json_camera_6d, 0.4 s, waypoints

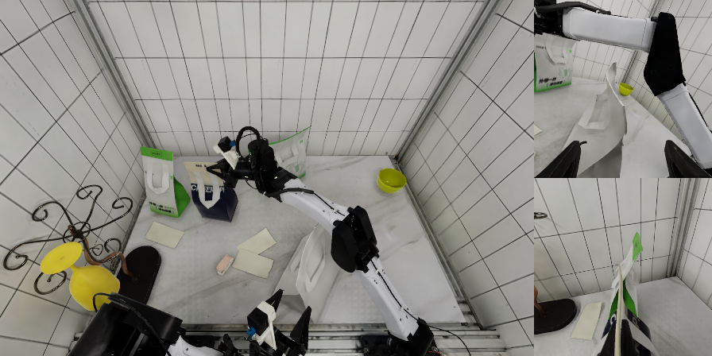R -178 -30 742, -97 -6 21, 20 -70 69, 2. L 58 285 532, 55 -69 48, 75 15 -64, 72. Camera 803, 0 -64 -77
{"right": {"position": [-0.178, -0.030, 0.742], "rotation": [-0.105, -0.715, -0.691, 0.197, -0.696, 0.690], "gripper": 0.002}, "left": {"position": [0.058, 0.285, 0.532], "rotation": [-0.365, -0.709, -0.603, 0.754, 0.154, -0.639], "gripper": 0.072}}

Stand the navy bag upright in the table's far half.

{"right": {"position": [-0.178, -0.028, 0.745], "rotation": [-0.099, -0.726, -0.680, 0.197, -0.684, 0.702], "gripper": 0.049}, "left": {"position": [0.070, 0.273, 0.540], "rotation": [-0.363, -0.710, -0.604, 0.754, 0.157, -0.638], "gripper": 0.073}}
